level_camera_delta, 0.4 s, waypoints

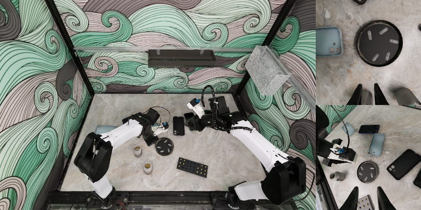R 156 673 448, -70 64 31, 62 34 70, 29. L -24 809 419, 24 96 14, 49 1 -87, 20. Camera 908, 0 77 64, 100 0 0

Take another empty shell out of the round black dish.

R500500500500500500501 L565532533502488500501
